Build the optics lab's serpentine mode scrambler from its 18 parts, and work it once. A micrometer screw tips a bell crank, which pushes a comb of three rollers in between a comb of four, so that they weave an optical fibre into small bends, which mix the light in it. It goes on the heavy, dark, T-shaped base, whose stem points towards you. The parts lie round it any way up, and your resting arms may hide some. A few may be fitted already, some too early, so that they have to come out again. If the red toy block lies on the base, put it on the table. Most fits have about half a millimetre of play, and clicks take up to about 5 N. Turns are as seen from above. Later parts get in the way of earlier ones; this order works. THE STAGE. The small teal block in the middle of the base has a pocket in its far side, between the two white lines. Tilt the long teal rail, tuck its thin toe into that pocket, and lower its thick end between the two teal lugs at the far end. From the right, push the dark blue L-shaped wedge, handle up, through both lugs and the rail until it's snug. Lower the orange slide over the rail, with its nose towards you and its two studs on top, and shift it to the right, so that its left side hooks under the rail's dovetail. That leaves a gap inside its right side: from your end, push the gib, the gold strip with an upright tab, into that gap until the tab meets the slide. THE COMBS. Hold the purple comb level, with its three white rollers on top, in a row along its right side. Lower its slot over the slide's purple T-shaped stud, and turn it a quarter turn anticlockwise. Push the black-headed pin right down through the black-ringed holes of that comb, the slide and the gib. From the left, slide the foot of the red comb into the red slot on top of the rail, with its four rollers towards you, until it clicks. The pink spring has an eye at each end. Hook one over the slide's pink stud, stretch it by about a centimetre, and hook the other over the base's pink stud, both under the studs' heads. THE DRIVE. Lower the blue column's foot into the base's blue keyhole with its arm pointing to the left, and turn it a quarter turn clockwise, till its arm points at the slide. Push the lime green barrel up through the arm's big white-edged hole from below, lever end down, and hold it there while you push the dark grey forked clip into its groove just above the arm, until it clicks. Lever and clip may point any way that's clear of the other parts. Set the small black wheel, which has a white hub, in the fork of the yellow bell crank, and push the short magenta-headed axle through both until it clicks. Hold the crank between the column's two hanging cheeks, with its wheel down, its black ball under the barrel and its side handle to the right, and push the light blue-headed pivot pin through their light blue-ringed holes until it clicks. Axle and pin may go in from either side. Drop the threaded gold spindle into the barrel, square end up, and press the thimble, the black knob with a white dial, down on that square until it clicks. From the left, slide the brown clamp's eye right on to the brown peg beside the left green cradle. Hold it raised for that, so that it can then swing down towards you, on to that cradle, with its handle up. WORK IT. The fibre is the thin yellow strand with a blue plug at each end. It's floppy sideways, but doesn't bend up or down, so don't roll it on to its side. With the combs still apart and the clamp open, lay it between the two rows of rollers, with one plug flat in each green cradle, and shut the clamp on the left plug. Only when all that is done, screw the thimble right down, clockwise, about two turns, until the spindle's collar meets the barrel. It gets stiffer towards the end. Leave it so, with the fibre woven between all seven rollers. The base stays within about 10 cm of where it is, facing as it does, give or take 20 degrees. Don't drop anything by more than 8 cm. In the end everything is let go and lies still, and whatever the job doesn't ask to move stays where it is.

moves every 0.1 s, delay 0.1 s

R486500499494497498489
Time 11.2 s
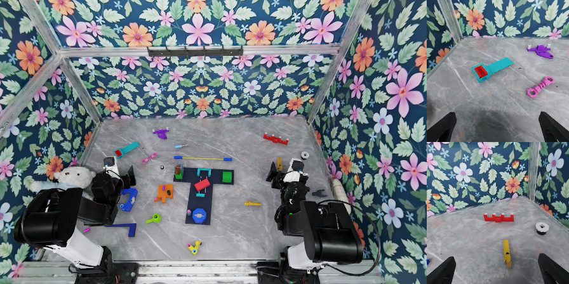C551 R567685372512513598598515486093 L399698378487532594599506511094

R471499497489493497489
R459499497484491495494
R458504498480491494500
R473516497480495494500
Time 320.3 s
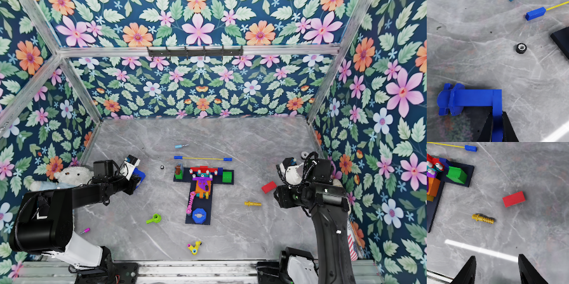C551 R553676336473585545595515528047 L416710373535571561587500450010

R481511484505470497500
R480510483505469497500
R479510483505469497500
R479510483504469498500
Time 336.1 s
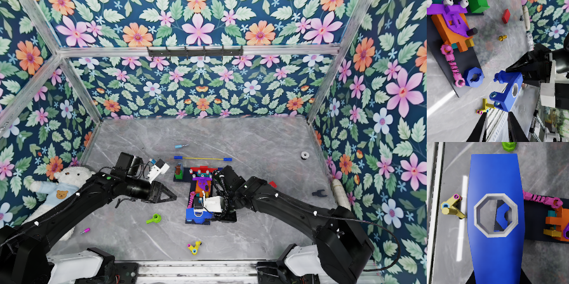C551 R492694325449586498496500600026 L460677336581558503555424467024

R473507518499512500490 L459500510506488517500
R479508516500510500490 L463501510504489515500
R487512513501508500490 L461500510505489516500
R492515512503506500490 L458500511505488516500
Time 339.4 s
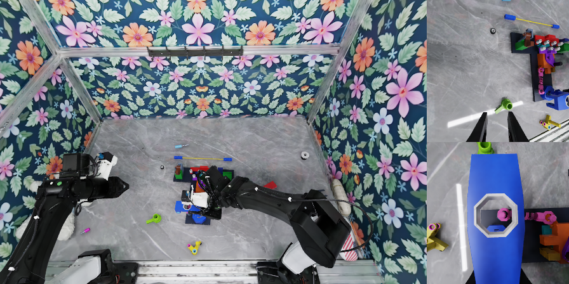C551 R484700330449586503508501600026 L419675345538581545592465486024

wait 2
R501502500
R501503501
R501504501
R500504501
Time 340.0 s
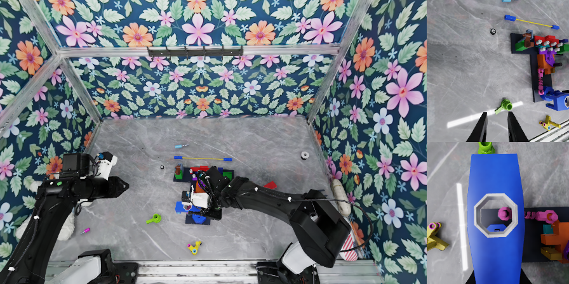C551 R485701329450587502508502600026 L419675345538581546592465486024

R500503502
R499502503
R498501503
R498500504
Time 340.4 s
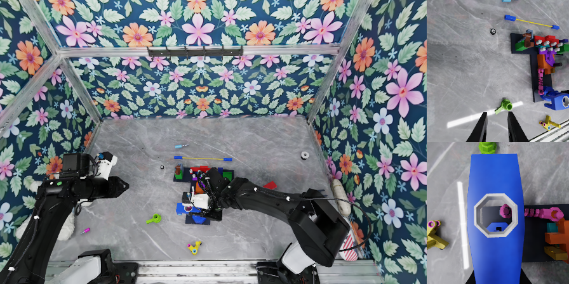C551 R485702329451587502508502600026 L419675345538581546592465486024

R498501503
R499502503
R499502503
R499503503
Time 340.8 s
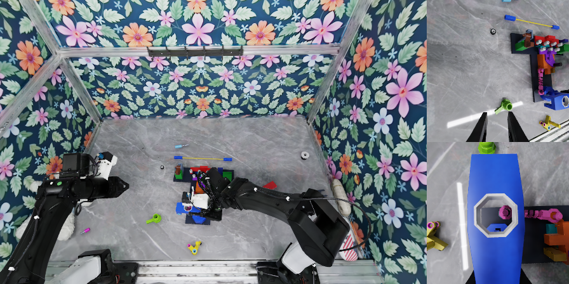C551 R485702329450587502508502600026 L419675345538581546592465486024

R500503502
R500503502
R501503501
R501503501
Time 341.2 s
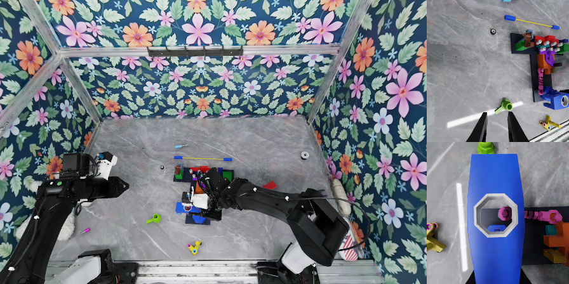C551 R485702330450586503508501600026 L419675345538581546592465486024

R501503501
R501503501
R501503501
R501502501
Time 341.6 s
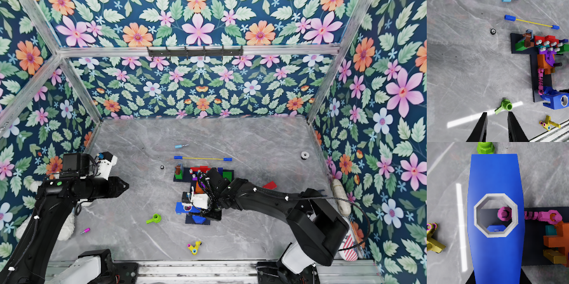C551 R485703330449586503508501600026 L419675345538581546592465486024

R501503500
R501503500
R501504499
R501505499499500499490
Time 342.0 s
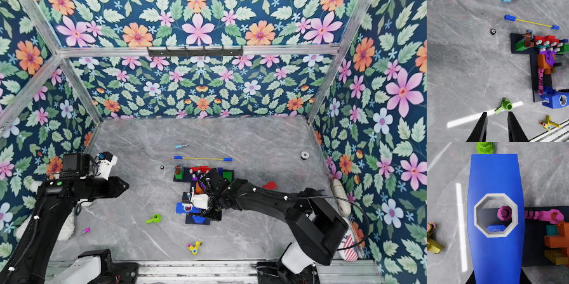C551 R485703330449586503508501600026 L419675345538581546592465486024

R501504499
R501503499
R502501499
hold
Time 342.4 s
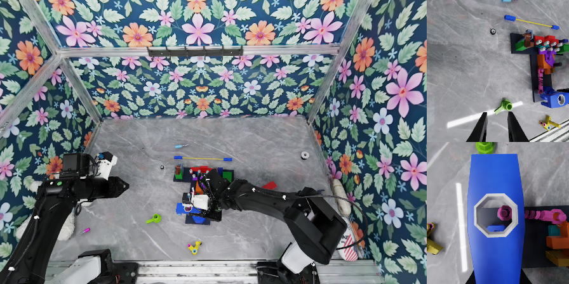C551 R485704330450586503508501600026 L419675345538580546592465486024

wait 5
R503504498
R504507496501500500490
R503508496501499498490
R502506496501499496490
R503505498499500495490
R503506500496500494490
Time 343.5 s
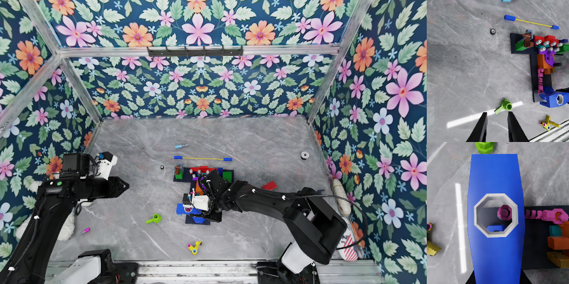C551 R485706330449586504508501600026 L419675345538580546592465486024

R504507500496500497490
R505507500497501500490
R504506496500500502490
R503508494502499501490
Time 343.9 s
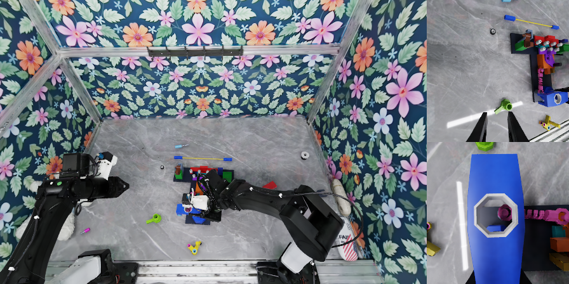C551 R485706330450586502508503600026 L419675345538580546592465486024

R503508494501499498490
R505509496499500495490
R505509496498500495490
R505509496498500495490
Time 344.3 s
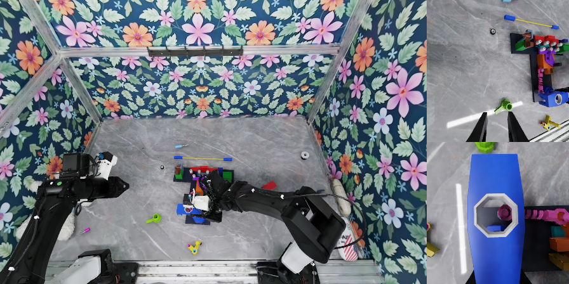C551 R485706330448586503508501600026 L419675345538580546592465486024

R502506498499500497490
R499502499500500498490
R499502499
R499502499
R499502499
R499502499
R499502499
R499502499
R499502500
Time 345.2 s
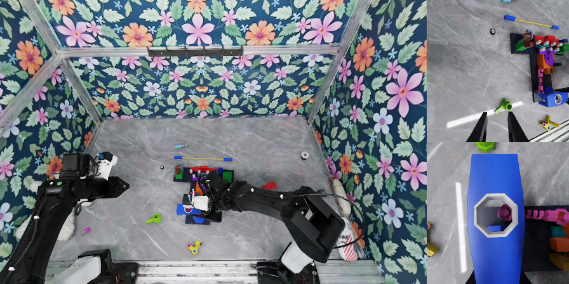C551 R485706330450586503507501600026 L419675345538580546592465486024

R500502500
R500502499
R500503499
R500503499
R501503499
R501503499
R501503499500503500490
R501503498500506500490
R501504498499508500490
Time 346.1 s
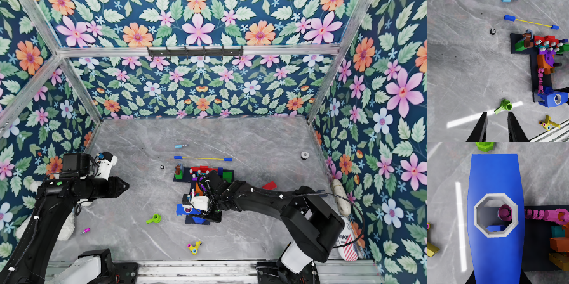C551 R485706330450587503509501600026 L419675345538580546592465486024

R502504498499510500490
R502504498500511500490
R502504498500511500490
R502504498500511500490
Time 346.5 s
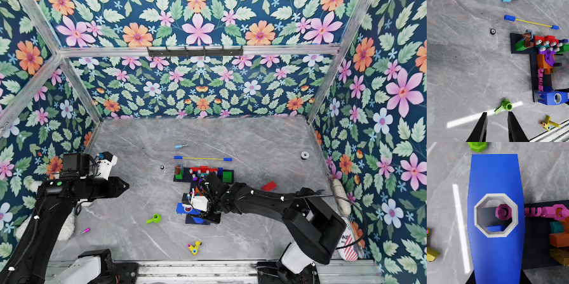C551 R484706330451587508517501599026 L419675345538580546592465486024

R502504498500511500490
R501504499500511501490
R501503499500512501490
R500502499500512501490
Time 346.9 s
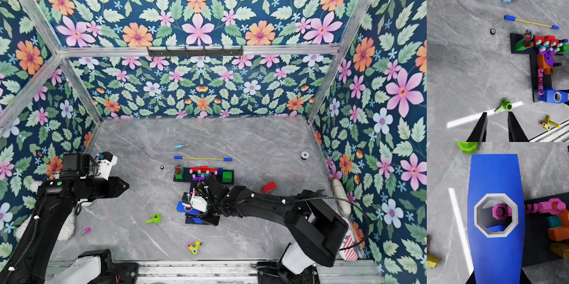C551 R484706329452587513527501596026 L419675345538580546592465486024

R500502500500511501490
R500502500500508502490
R500502500500506502490
R500502500500505502490
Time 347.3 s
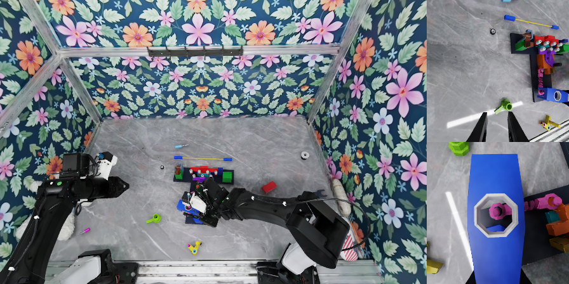C551 R484706329453587516534501594026 L419675345538580546592465486024

R500502500501503502490
R500502500
hold
R500502501
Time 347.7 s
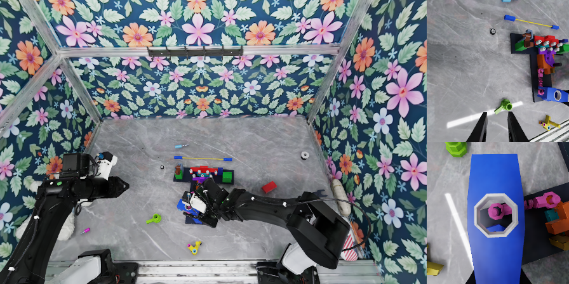C551 R484706329454587517535501594026 L419675345538580546592465486024

R500502501
R500502501
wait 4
R500502499500508501490
R500503498500515501490
R500503498500521501490
R500503499500525501490
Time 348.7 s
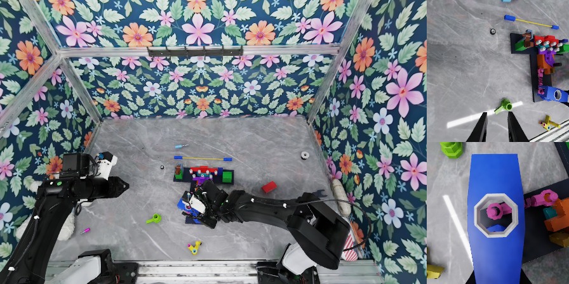C551 R484706329456587522544500590026 L419675345538580546592465486024

R500503499500527501490
R500503500500528502490
R500503500500528502490
R500503500500528502490
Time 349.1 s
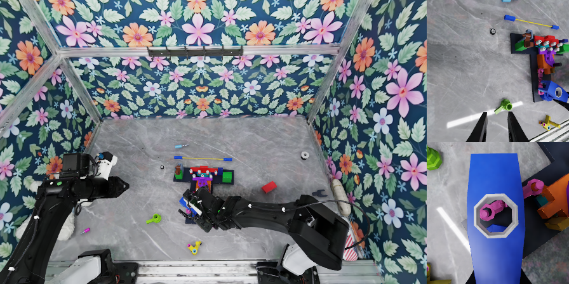C551 R484706329463587533565499576026 L419675345538580546592465486024

R500503501500528501490
R500503501500528501490
R500503502500528501490
R500503502500528501490
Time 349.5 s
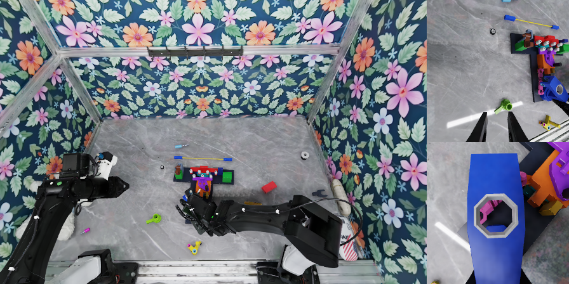C551 R483706328472587541582499557026 L419675345538580546592465486024

R500503502500528502490
R500503502500528502490
R500503502501528502490
R500503502501528501490
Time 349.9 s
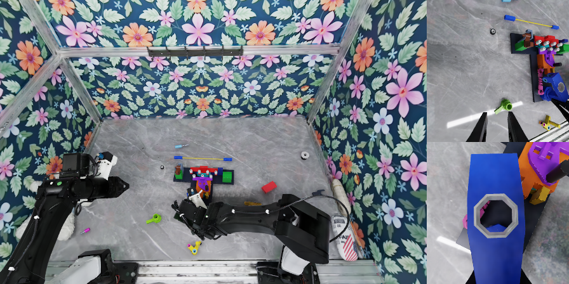C551 R482706328484587547594499534026 L419675345538580546592465486024

R500503503501529501490
R500503503501529501490
R500502504502529502490
R500501505502528502490
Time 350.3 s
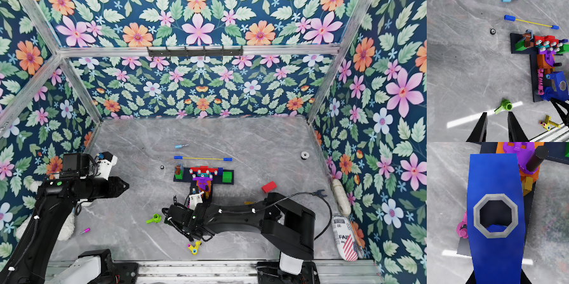C551 R482706329497587549600498509026 L419675345538580546592465486024

R501501505502521502490
R501501505502513502490
R501501505503508502490
R500501505502505502490
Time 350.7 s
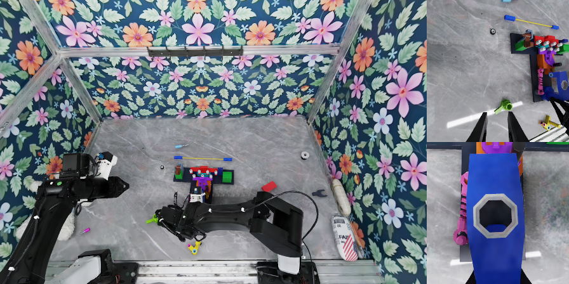C551 R482706329504587550600500493026 L419675345538580546592465486024

R500501505502503501490
R500501505
R500501505
R500501505
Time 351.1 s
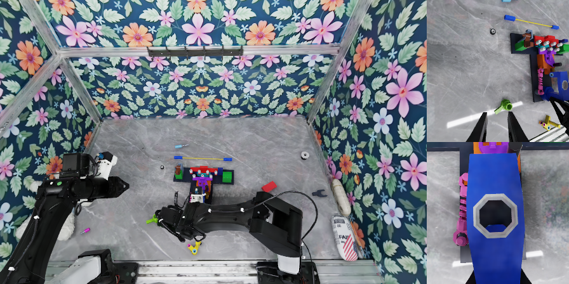C551 R482706329504586550600500492026 L419675345538580546592465486024

R500501505
R500501505
R500501505
R500501505
R500501505
R500501505502501501533 L500500500500500500509
R500501505501501501533 L500500500500500500509
R500499505502501501521 L500500500500500500505
R500494505
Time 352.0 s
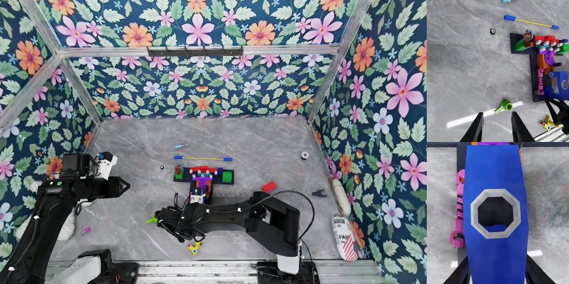C551 R482708329505587550600499491057 L419675345538580546592465486032

R500494504
R501494504
R501494503
R500493503
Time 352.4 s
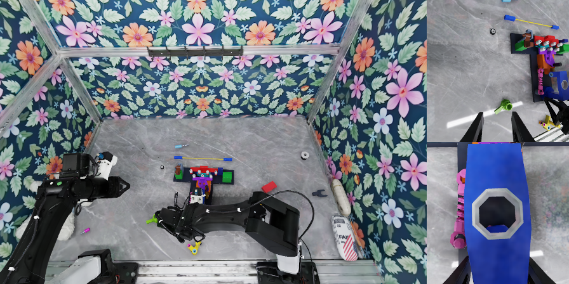C551 R481709329505586550600499491057 L419675345538580546592465486032

R500493503
R500494502
R499494499500499501500 L501505495501507502500
R499495495 L502511490503514504500
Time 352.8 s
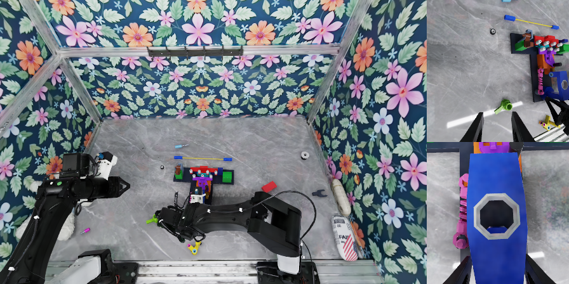C551 R481707329504586551600501491057 L419675345538580546592465485032

R499494493 L505517485504521506500
R500493492498499499500 L506522481504524508500
R500488489 L506522481506526508500
R498483487 L506521481507526508500
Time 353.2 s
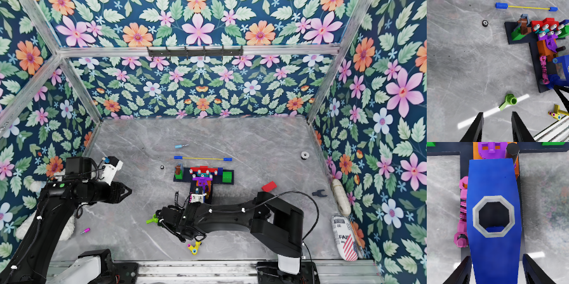C551 R482706329505586551600500491057 L421680341542582540589471466032

R498472483 L507521481507527508500
R501464481 L508521481507528508500
R515465487498499502500 L507518484507526507500
R528469494 L507517485506523506500
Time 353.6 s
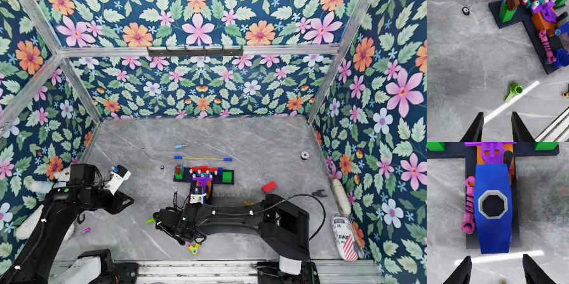C551 R482696325502586552600503492057 L422687336545583534581479444032

R539475500497499501500 L506515486506521505500
R532489499496498498500 L505511489505516504500
R533495501496497497500 L505511490505515503500
R533498500495495498500 L506512490505516503500
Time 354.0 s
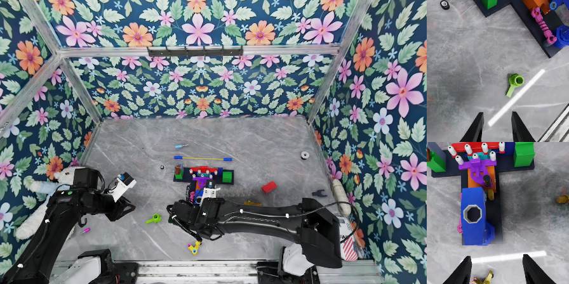C551 R492687326498585553599508490057 L423691333546584530572485432032

R540496502495495499500 L506515488505518504500
R527495501495495501500 L505511491504514503500
R524495501495494501500 L505511491504514503500
R527498500495493500500 L504512490504515503500
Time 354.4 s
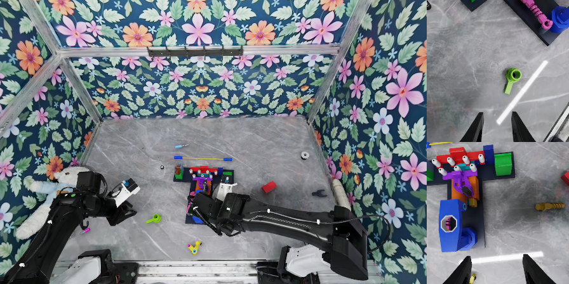C551 R504684329496585553599510491057 L424694331546584527563490423032

R536498502494494500500 L505516487504517504500
R524497500495494501500 L504513490503514503500
R522497500495493501500 L504513490504514504500
R525500500494491500500 L503515490504515504500
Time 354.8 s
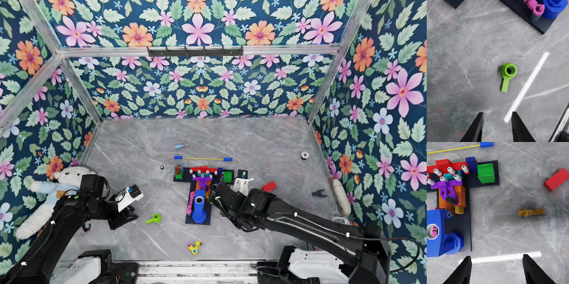C551 R516681331495585552599512490057 L425697328547585523552494415032

R534499502494492501500 L504519487504516505500
R523499500495492501500 L502514490503513504500
R520499498495490501500 L503515493503510504500
R521501499494489501500 L504517496503508504500
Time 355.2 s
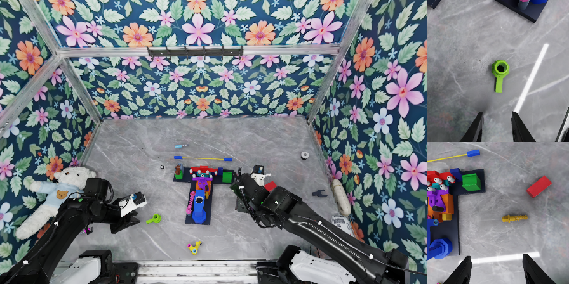C551 R527679333493585552598514490057 L427701326548585520542498409032

R531500502494490502500 L506522496502508504500
R519500500495489502500 L503518497501505503500
R516500499495487503500 L499511500501503502500
R517500500495485504500 L498506500
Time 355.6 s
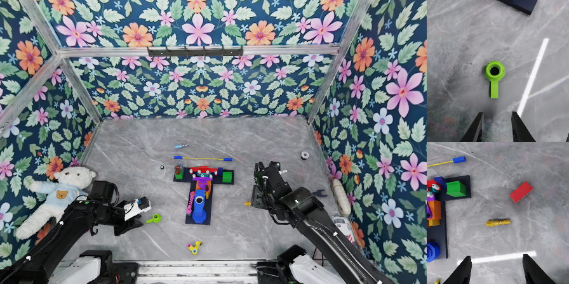C551 R539677335492586550598515489057 L429706325548586518536500407032

R525498503496488505500 L498504498
R513497501498486505500 L498504497
R503497501499484505500 L498505496
R501495503500485506500 L498505496
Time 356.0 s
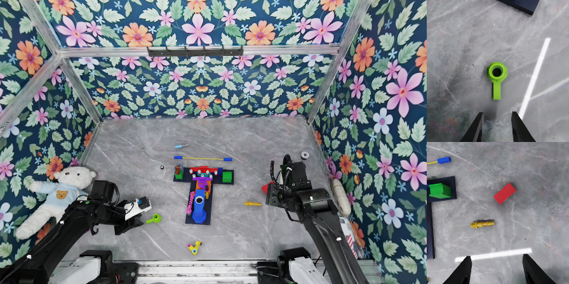C551 R550677335492588547598515489057 L429706325548586518535501406032

R504494505500488506500 L499503497
R503493506501489506500 L499502499
R497491507501488506500
R495490508502489505500
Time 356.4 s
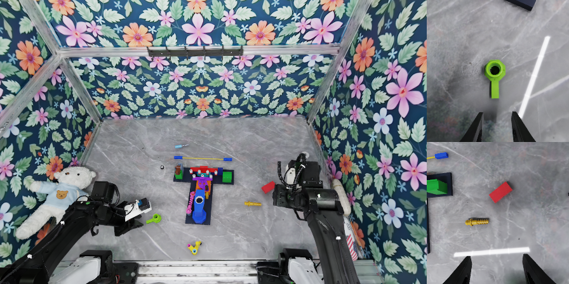C551 R556678335489588545598517491057 L429707325547587518534501406032

R495490508503490505500
R497491508503491505500
R498492508502492505500
R498492509502493505500
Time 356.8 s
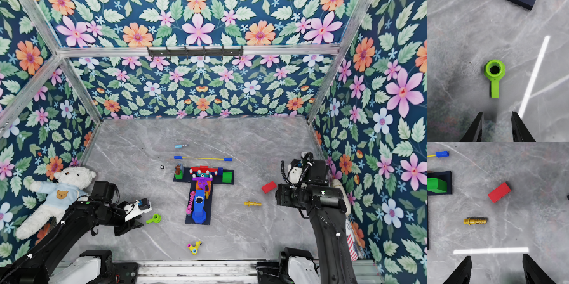C551 R558678336487588545598518493057 L429707325547587517534501406032

R496491509503493505500
R494491508503493505500
R492491508503493505500
R491491508503494505500
